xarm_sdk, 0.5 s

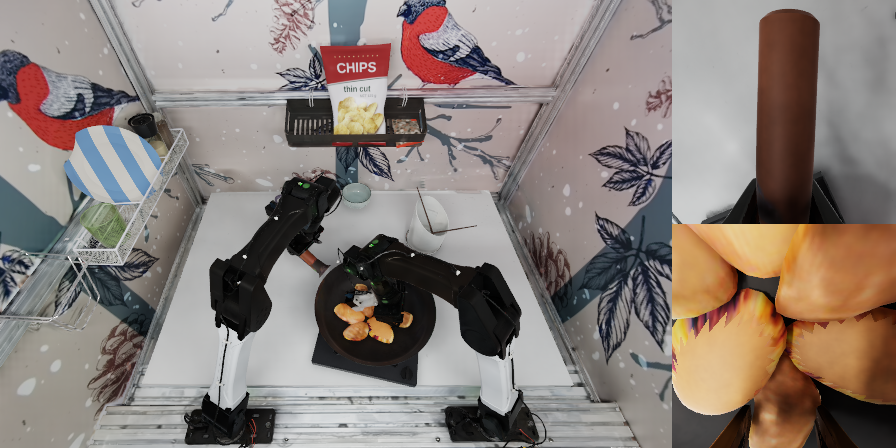R 232 -101 89, -14 -31 -94, 97 -23 -7, 43. L 390 162 182, 19 29 -94, 80 -60 -2, 31. Camera -119 51 884, 64 0 -77, -1 -100 -1
right.set_servo_cartesian([231.6, -100.9, 88.7, -175.8, 19.4, 78.2])
right.set_gripper_position(410)
left.set_servo_cartesian([390.2, 161.9, 182.1, -178.6, -20.2, 52.6])
left.set_gripper_position(297)

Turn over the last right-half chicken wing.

right.set_servo_cartesian([233.8, -103.4, 81.0, -176.0, 19.5, 77.4])
right.set_gripper_position(352)
left.set_servo_cartesian([390.0, 161.8, 182.0, -178.6, -20.2, 52.4])
left.set_gripper_position(233)
